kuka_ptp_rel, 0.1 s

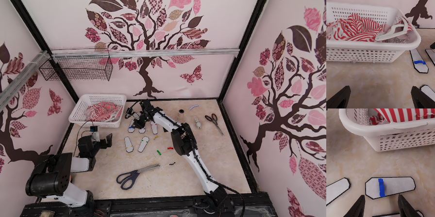R joints 34 151 133 -35 -31 -32, 476 124 65, 15 72 -67, 98 -22 -2, 51. L joints 4 91 20 48 11 0, 379 302 82, 92 -12 -38, -10 -99 7, 94. Camera -128 -49 894, 66 -3 -75, -4 -100 0

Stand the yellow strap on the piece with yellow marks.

R: PTP_REL {A1 0.07, A2 -1.62, A3 -0.85, A4 -2.71, A5 2.34, A6 1.58}
R: GRIP(51.6)
